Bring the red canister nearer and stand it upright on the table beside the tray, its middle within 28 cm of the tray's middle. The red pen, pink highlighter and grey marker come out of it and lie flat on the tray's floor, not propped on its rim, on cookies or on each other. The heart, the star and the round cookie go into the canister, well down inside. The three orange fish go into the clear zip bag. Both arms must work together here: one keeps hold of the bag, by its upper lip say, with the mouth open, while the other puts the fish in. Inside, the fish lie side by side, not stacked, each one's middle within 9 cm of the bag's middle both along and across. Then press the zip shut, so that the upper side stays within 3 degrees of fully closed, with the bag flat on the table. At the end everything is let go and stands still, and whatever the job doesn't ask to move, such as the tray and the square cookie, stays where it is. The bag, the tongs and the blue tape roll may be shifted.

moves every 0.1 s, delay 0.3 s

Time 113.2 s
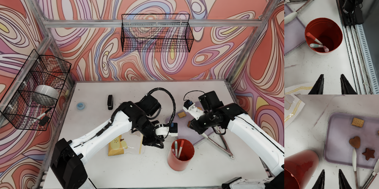C550 R559680349478593531583501556024 L518671326559579486491489401029

R493496477503535500500 L473487523505473499500
R495497476503536500500 L472487523506473499500
R496496476503536500500 L471487523506473499500
R496495477503536500500 L471488522506473500500
R494494478504536500500 L471488521506473500500
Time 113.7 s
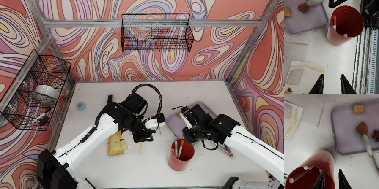C550 R550680336489592536596501528024 L505670333556583505525489404029

R492492479504536500500 L471489520505473500500
R492491478505536500500 L469489519506473500500
R493491478505536500500 L468489517506472500500
R499492487505527499500 L468490515506472501500
R504493497505519499500 L467490514505472501500
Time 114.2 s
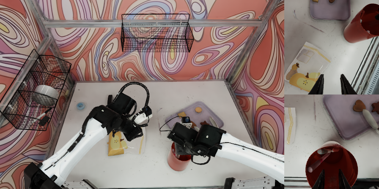C550 R544680323503593537600500493024 L493669338547585523556492417029

R508493504505512499500 L466491513505472501500
R506492506505507499500 L465493512504472502500
R503492507505504499500 L475493509505480501500
R502492507505502499500 L477492508505482501500
R501494506504501499500 L478493507505483501500
